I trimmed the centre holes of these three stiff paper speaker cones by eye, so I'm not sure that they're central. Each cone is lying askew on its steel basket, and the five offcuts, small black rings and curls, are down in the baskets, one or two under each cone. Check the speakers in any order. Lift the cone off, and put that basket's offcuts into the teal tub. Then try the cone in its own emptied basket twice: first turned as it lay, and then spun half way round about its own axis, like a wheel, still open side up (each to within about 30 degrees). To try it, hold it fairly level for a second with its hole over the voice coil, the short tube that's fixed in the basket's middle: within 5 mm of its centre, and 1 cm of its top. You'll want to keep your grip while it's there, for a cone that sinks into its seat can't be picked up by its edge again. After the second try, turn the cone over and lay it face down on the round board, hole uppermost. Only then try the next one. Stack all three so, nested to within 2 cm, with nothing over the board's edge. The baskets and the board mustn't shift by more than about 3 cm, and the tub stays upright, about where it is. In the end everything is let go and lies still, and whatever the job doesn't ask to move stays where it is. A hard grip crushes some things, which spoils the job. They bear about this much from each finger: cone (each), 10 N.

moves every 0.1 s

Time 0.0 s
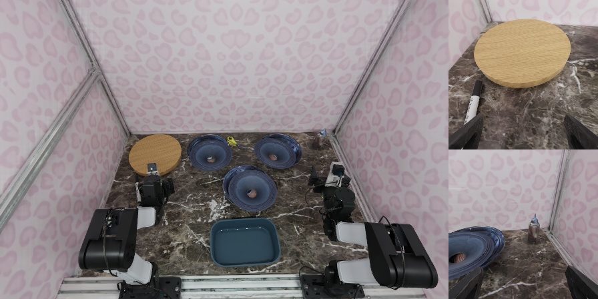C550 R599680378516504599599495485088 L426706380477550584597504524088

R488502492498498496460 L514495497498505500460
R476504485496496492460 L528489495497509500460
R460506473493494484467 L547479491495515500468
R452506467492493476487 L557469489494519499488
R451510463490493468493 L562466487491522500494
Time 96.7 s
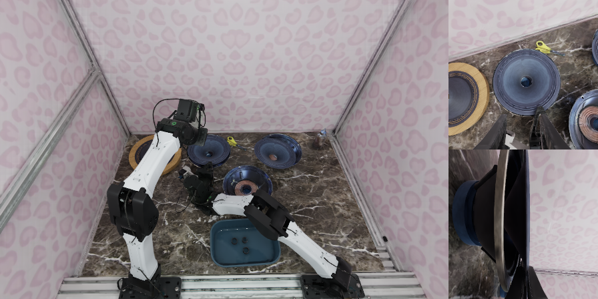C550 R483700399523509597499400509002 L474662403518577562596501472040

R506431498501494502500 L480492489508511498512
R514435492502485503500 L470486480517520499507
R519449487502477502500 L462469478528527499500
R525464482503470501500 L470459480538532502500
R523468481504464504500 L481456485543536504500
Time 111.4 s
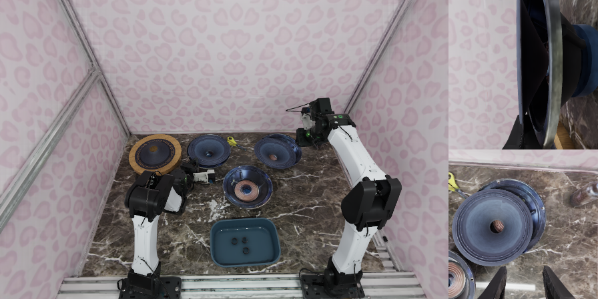C550 R578670404496587549600499508037 L467701406526509596497600492002

L498495502
L499495502
L499495502
L499496501
L499497501
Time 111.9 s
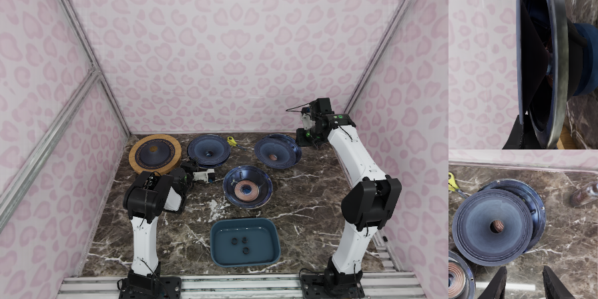C550 R578670404496587549600499508037 L466701406526510596496599490002

L499497501
L499497501
L500497501
L500498501
L500498501
L500498501
L500498500
L500498500
L500498500
L500498500
L500498500
L500498500
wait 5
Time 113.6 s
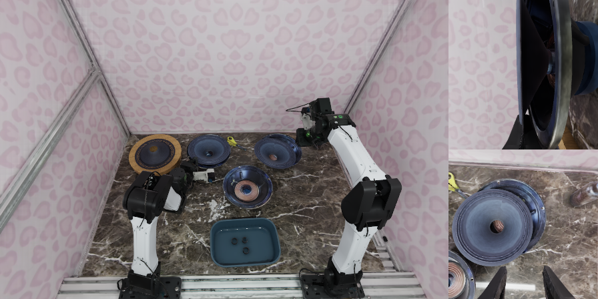C550 R578670404496587549600499508037 L466700406526510596496599491002

hold
hold
hold
hold
hold
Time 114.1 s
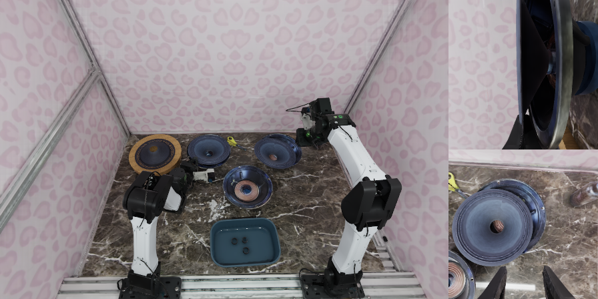C550 R578670404496587549600499508037 L466700406526510596496599491002

hold
hold
hold
L499494498
L498488496
L498473496
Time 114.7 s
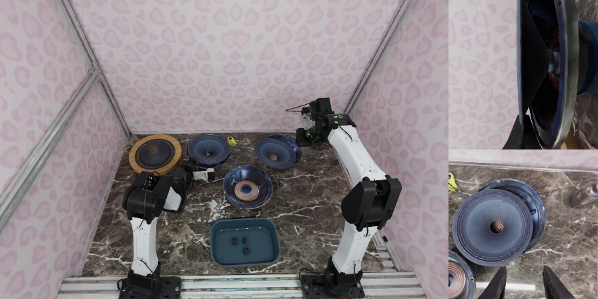C550 R578670404496587549600499508037 L466698406526509596496600492002

L498461496
L493460496495498488500
L487470497489495477500
L482486499483493464500
L481495501480492455500
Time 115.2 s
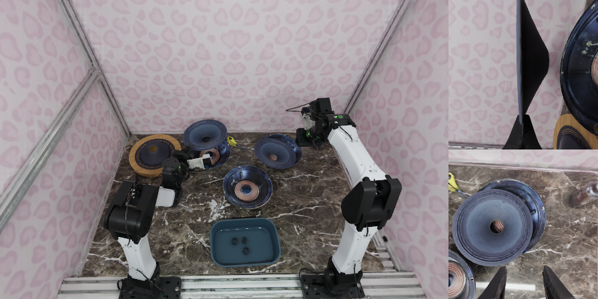C550 R578670404496587549600499508037 L462677406522503597519598493002

L480502501480491449500
L480503501481491446500
L479504501483490444500
L479503501485489443500
L479503501487489443500
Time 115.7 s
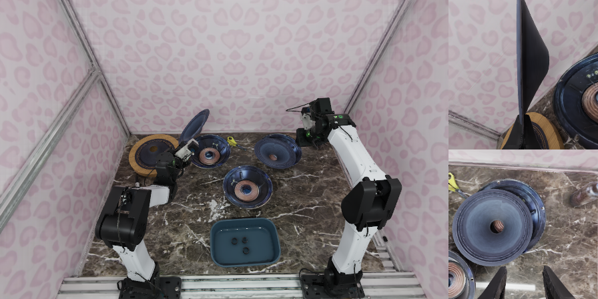C550 R578670404496587549600499508037 L454675407514508599574565485002

L479503501488489442500
L478503501490489442500
L478503501491488442500
L478504501493488442500
L478504501494488442500
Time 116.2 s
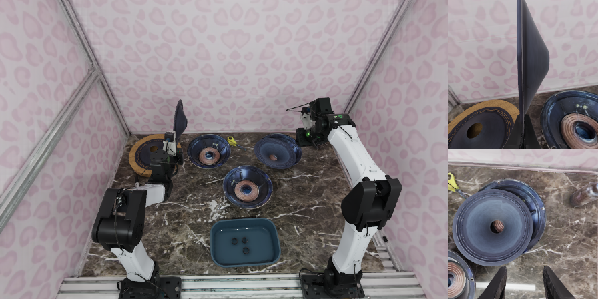C550 R578670404496587549600499508037 L445674409505510599600502495002

L478506501495488443500
L478507502496488443500
L479509502497488443500
L480512502498488443500
L481518502498488443500
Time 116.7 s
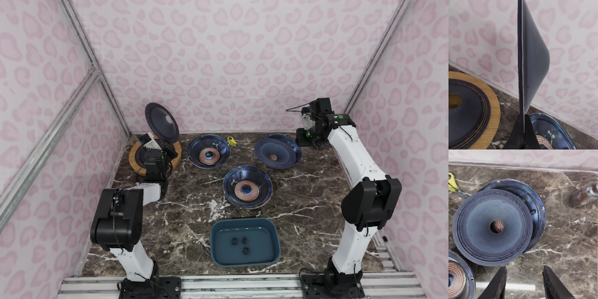C550 R578670404496587549600499508037 L436673409497510599579439509002

L481522503499488443500
L481528504499488443500
L481532504500488443500
L480536504502487443500
L480538504504487443500
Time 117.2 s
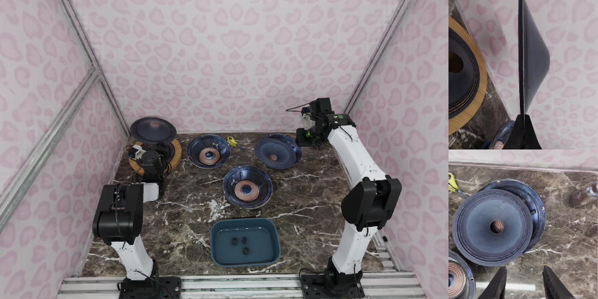C550 R578670404496587549600499508037 L429680411489513599520403515002

L479543503503489458500
L478547502501491473500
L485536500500494486500
L492524498499497493500
L499513497499499496500
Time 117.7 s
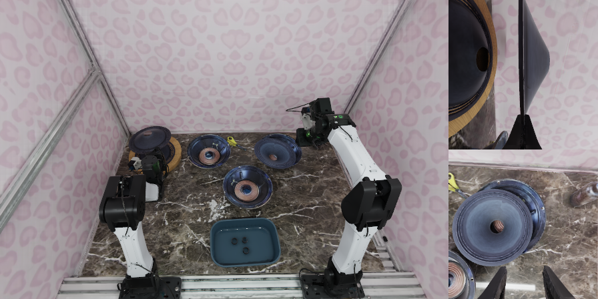C550 R578670404496587549600499508037 L423690412484513598491401512002

L500511497
L500514496497500499500
L500515496497500499500
L500516496496500500500
L500516497496500500500
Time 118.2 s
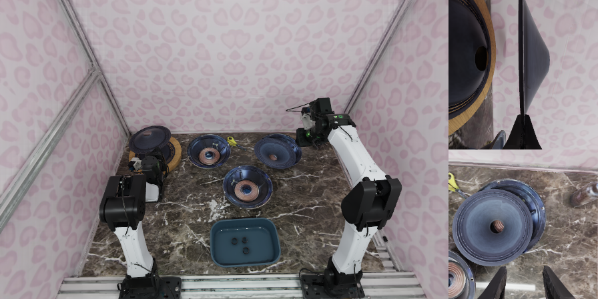C550 R578670404496587549600499508037 L423691412484513598489401511002

L500512498497500500500
L500507499
L500503499
hold
hold
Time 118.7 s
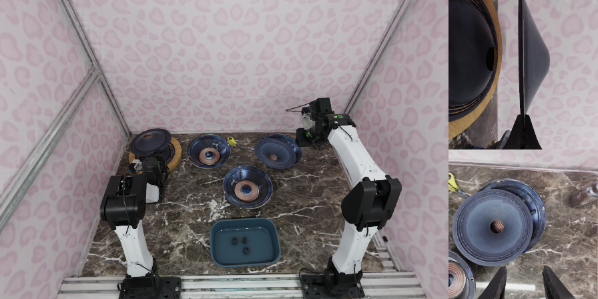C550 R578670404496587549600499508037 L423693411484515598489401513002

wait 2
L500512500
L500523500
L500523500499500500500
L500520499
L500509501
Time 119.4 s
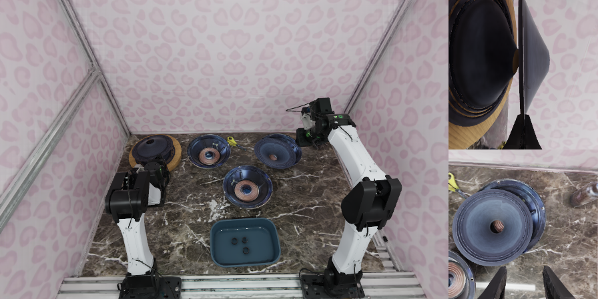C550 R578670404496587549600499508037 L423703411484518597489402516002

L500507502503500501500
L500507501
L500505501
L500503502
L500504502
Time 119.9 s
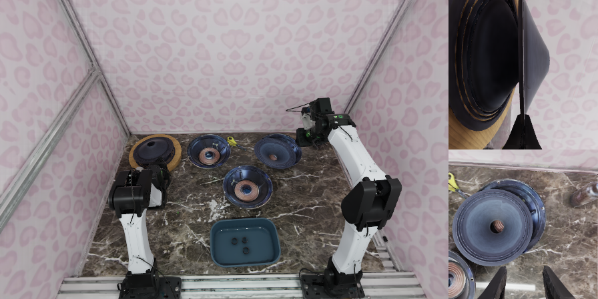C550 R578670404496587549600499508037 L423707411484518597489402516002

L500502501
L500500502
L500500502
L500504502
L500504502
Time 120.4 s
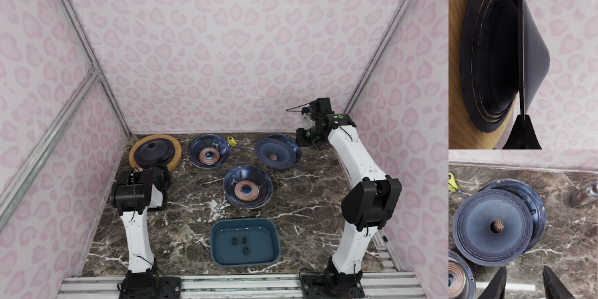C550 R578670404496587549600499508037 L423710411484517597489402515002

L500500502
L500499502
L500499502
L500499502
L500499502
L500498502
L500498502
L500498502
L500499502
L500499502
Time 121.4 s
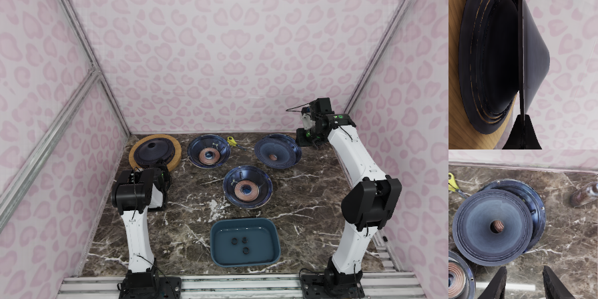C550 R578670404496587549600499508037 L423709411484516597489402514002

hold
hold
hold
hold
L500501500499500500516
L500501500499500500516
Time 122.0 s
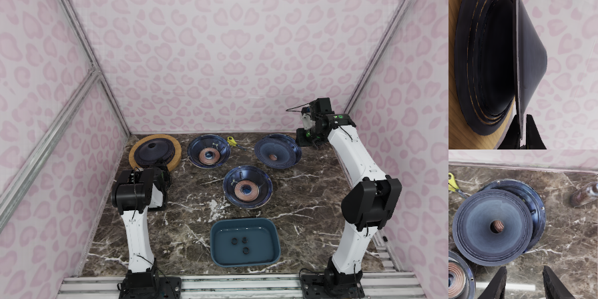C550 R578670404496587549600499508037 L423709411483516597490402514012

L500501500499500500510
hold
hold
hold
L507498494
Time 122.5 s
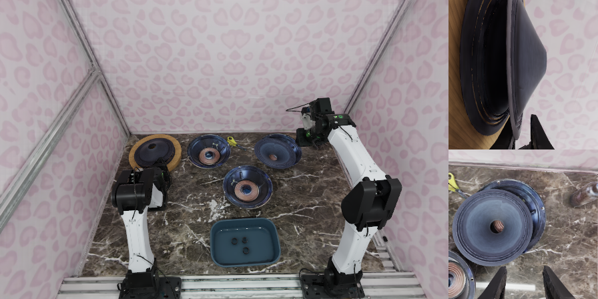C550 R578670404496587549600499508037 L423710411483517597490402515017

L513497488501501499500
L516496482
L518492479
L516474482504500499500
L512458485506500499500
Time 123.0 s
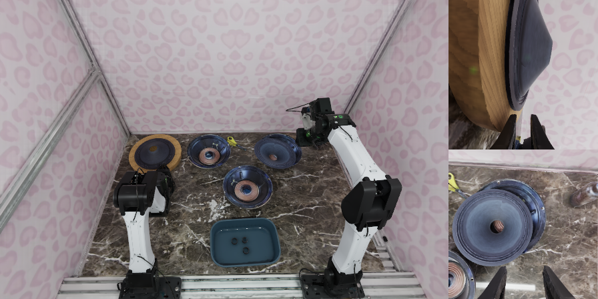C550 R578670404496587549600499508037 L427712405484521596490402520017

L509440489507499499500
L508436489505499499500
L507440488
L508447487
L506473489495500498500
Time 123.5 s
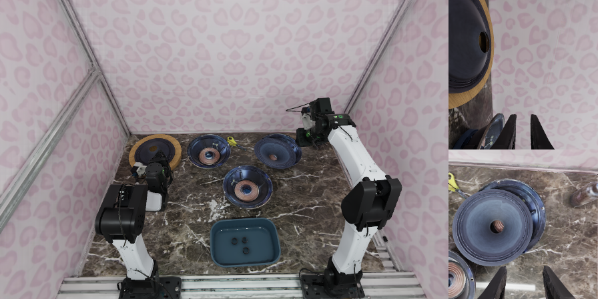C550 R578670404496587549600499508037 L430684402483510598491401509017

L504495492494501498500
L503510496494501498500
L503509498495501498500
L503503498498501498500
L503501499
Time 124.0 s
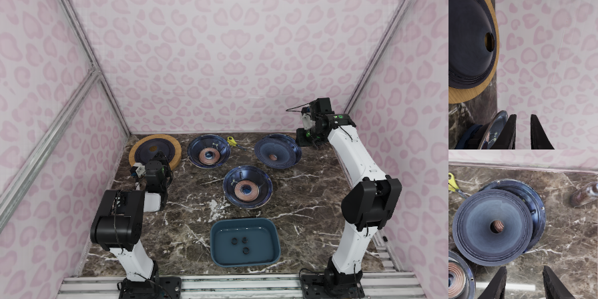C550 R578670404496587549600499508037 L430685401483517597491402515017

L503497499
L503496499
L503496499
L503496499
L502496499
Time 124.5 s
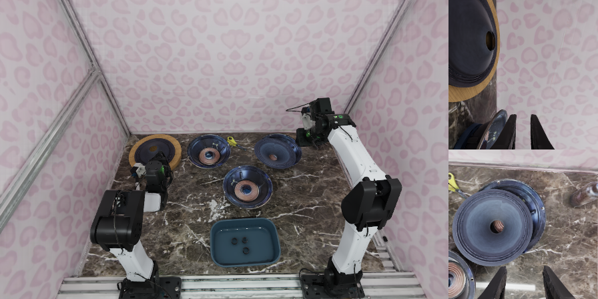C550 R578670404496587549600499508037 L430685401483517597489402515017

L501497499
hold
hold
hold
hold
L514501497498503508533
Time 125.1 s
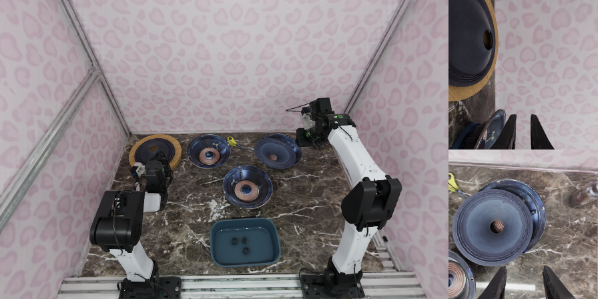C550 R578670404496587549600499508037 L431684401484516597489402514025

L528500495497505515533
L545499493495509528517
L551498491494509538500
L548500491494508545500
L544502491494507549500
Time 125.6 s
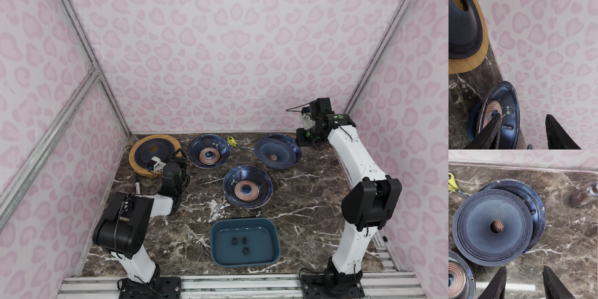C550 R578670404496587549600499508037 L453683398496516599525404516049

L537503492495505552500
L535501493496504553500
L534498496497503553500
L534497498497503554500
L533500499497503554500
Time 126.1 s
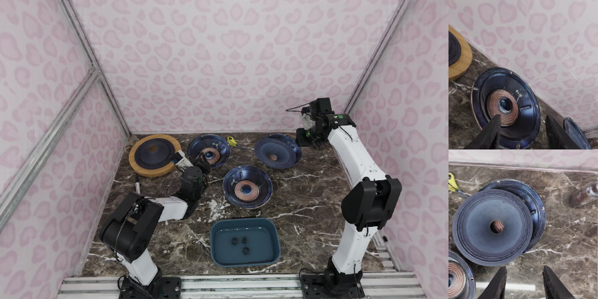C550 R578670404496587549600499508037 L473680393500515599575435510049

L532506499496502555500
L532511498495501556500
L533510498496501556500
L533508498496500556500
L532507499497500556500
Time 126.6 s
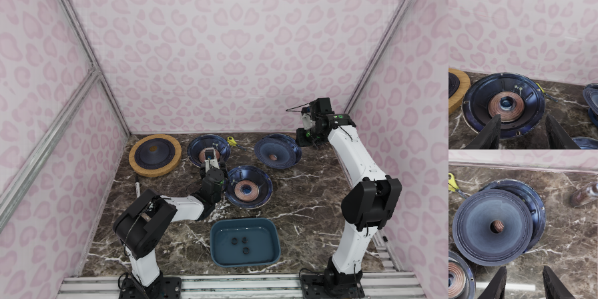C550 R578670404496587549600499508037 L490680391500514599599490502049

L532508499496499556500
L533509498496499556500
L534509498496498556500
L534509497496498556500
L535509497495498557500
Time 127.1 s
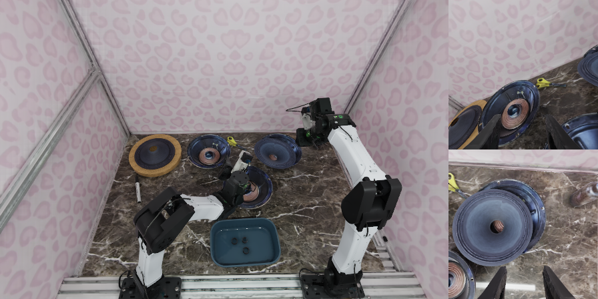C550 R578670404496587549600499508037 L508679388496513599587549497049

L536509496495497557500
L539509496495497557500
L540510495495496557500
L542511495494496557500
L545511494494495557500
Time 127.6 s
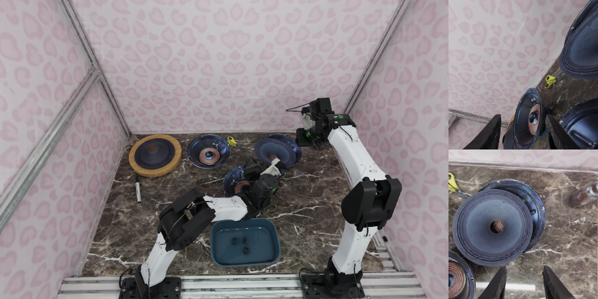C550 R578670404496587549600499508037 L528677386491510599542590495049

L551511493493495557500
L556512492493495557500
L559518493494497544500
L559525495495499531500
L545536502496498521500
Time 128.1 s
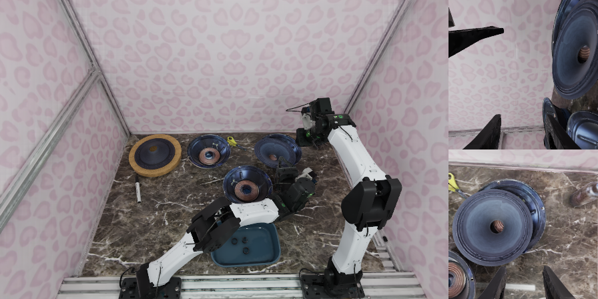C550 R578670404496587549600499508037 L556676383489507599499600493049

L532545508496497515500
L511550512496496512500
L498550513497496510500
L491546511498496507500
L491542510499497505500
